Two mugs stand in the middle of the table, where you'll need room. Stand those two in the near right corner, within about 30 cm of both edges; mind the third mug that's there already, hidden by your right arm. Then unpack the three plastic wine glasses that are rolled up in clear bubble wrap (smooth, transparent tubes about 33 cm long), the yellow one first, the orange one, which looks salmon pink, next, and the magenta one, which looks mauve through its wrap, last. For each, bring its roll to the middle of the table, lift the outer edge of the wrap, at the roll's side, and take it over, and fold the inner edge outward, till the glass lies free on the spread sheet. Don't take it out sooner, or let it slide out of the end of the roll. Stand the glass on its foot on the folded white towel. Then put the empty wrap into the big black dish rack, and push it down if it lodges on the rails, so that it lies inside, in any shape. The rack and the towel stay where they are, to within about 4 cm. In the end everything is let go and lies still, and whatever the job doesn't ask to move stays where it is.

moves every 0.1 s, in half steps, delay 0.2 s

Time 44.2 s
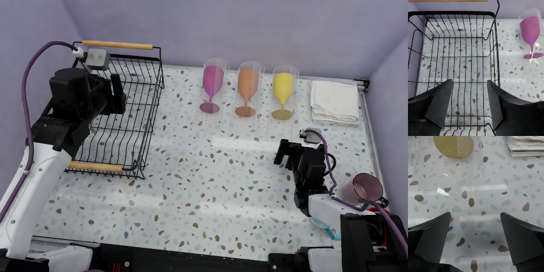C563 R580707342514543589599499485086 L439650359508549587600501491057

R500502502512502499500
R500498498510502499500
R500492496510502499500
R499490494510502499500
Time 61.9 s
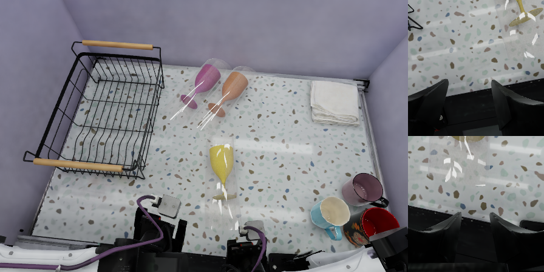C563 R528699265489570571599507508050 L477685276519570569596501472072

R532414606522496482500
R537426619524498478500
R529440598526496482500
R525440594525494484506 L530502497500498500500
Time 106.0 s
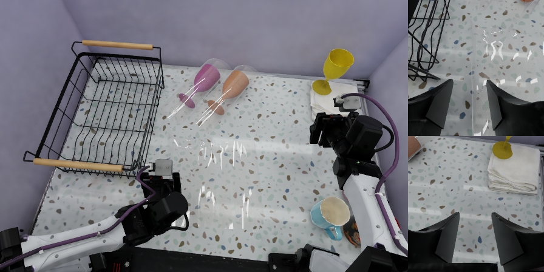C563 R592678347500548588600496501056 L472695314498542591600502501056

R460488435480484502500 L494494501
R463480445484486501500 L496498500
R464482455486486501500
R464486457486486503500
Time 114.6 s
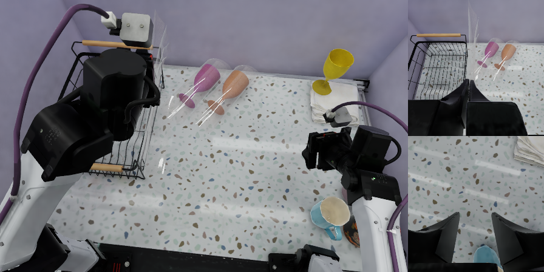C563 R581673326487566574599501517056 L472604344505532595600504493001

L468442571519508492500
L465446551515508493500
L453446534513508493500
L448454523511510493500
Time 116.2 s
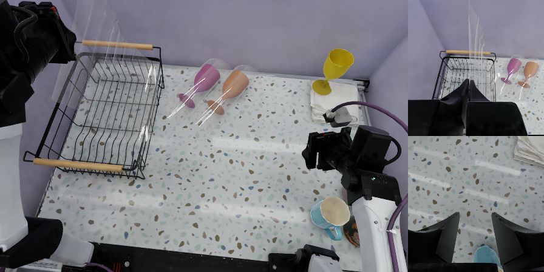C563 R581673326487566574599501517056 L428600362502529596600500498001

L442470503516514499500
L450470505514510499500
L457480508514512499500
L461484512514514501500
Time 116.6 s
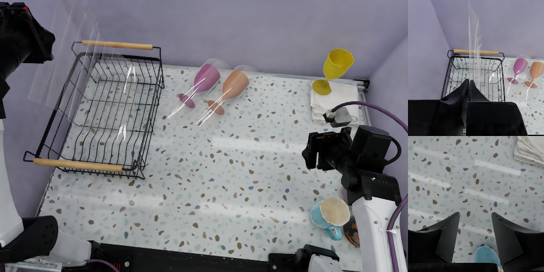C563 R581673326487566574599501517056 L416600362502529596600499498001

L451490517514514501500
L454514520508510501500
L472532525506512503500
L492540527504514504500
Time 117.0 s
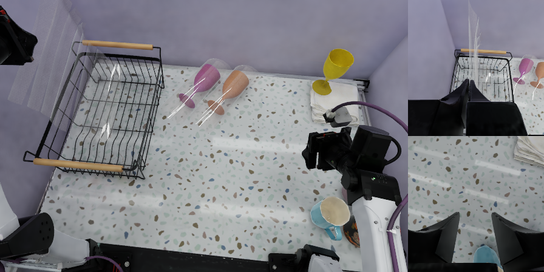C563 R581673326487566574599501517056 L406603363503528596600498498001

L502544524504512504500
L504532520509510505500
L506534518511508505500
L507512513512508505500
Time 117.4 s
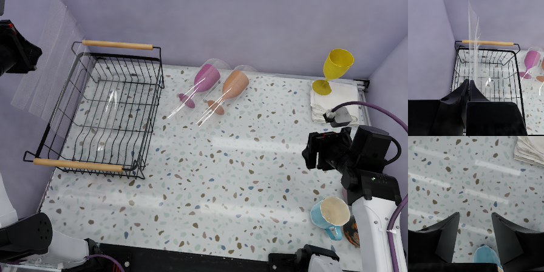C563 R581673326487566574599501517056 L404618367506537593600497495001

L509516515512506505500
L510520517513506507500
L512540517511506505500
L509526515511506505500
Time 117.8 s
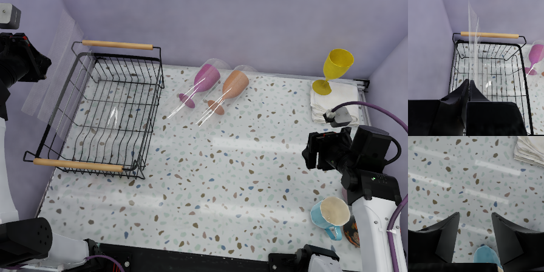C563 R581673326487566574599501517056 L403628368507540592600497494001

L509524515512504505500
L512524517513504507500
L516542517511504505500
L515526515511504505500
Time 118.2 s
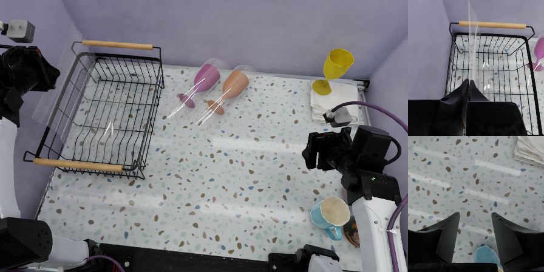C563 R581673326487566574599501517056 L403641369507544590600497494001

L516528517511504505500
L514528517513504507500
L514546519511504507500
L515532515509504505500
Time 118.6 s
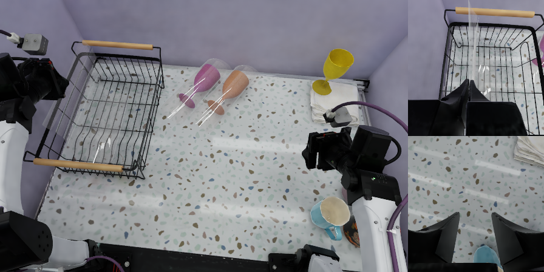C563 R581673326487566574599501517056 L404653370507546588600497493001

L516530517509504505500
L516536519509502505500
L516562519505502506500
L514554517
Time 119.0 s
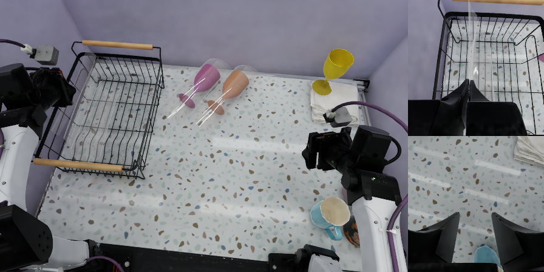C563 R581673326487566574599501517056 L405661371507547588600498493001

L512560517500502504500
L510568519500502504500
L514580519498502502500
L514570517
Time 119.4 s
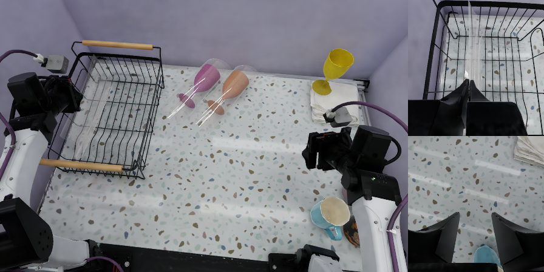C563 R581673326487566574599501517056 L406669371507549587600499493001

L514558517500504502500
L511546515502502504500
L513546513500502504500
L515548511
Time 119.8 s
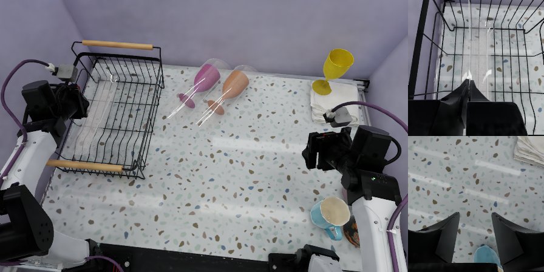C563 R581673326487566574599501517056 L406679372507551586600499493001

L516552505494504501500
L516554501492504499500
L516556497490504499500
L518558494488504499500
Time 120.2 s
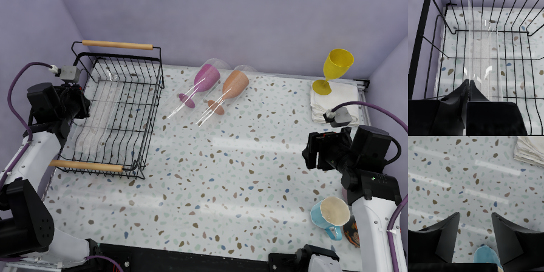C563 R581673326487566574599501517056 L406681374505548587600501494001

L519560492488504499500
L519562490486504499500
L521558488486504497500
L521554488486504497500
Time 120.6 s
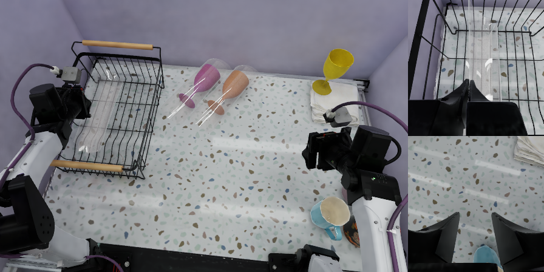C563 R581673326487566574599501517056 L406683375505548588600501494001

L521550488486504497500
L521550486486504497500
L519550486486504497500
L519550486486504497500
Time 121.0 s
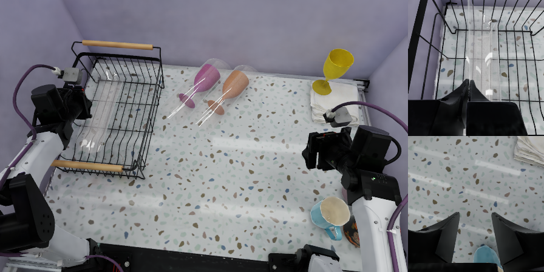C563 R581673326487566574599501517056 L406683375505548588600501494001

L517548486486504497500
L511542485486502497500
L503540484486500497500
L501538484486500497500
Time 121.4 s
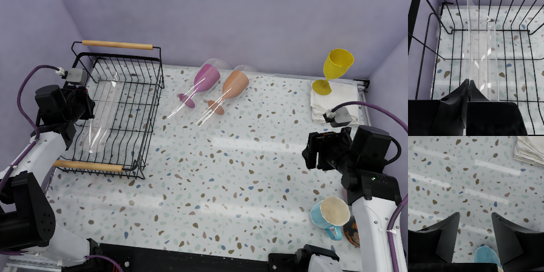C563 R581673326487566574599501517056 L408685376506548587600501492001

L500538482486500497500
L500538482486500497540
L500538482486500497540
L501532486488500499540
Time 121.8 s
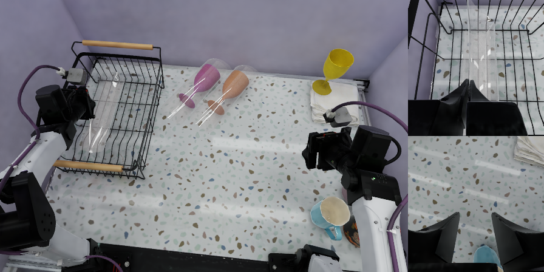C563 R581673326487566574599501517056 L409685375507549587600501492007

L496490502502500500513
L496486504504500500508
L497476510510500501500
L497472514512500501500
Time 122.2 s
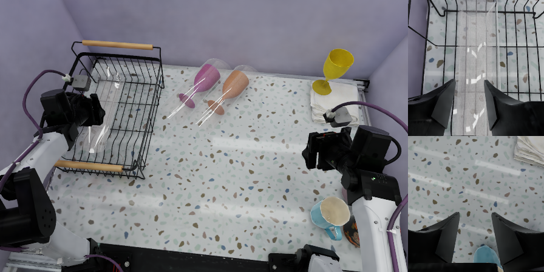C563 R581673326487566574599501517056 L409693372508558581600498492049

L497472514512500501500
L497472512512500501500
L499474512510500501500
L499474512510500501500
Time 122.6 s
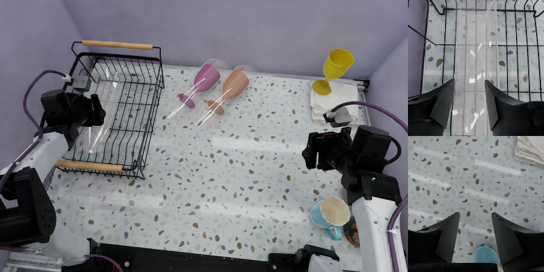C563 R581673326487566574599501517056 L409693372508557582600499492049

L501478508508500501500
L499482506
L500486502
L500488500
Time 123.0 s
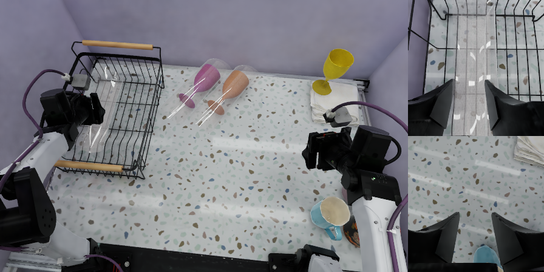C563 R581673326487566574599501517056 L409691373507554584600500492049

L502492500
hold
hold
L500504498
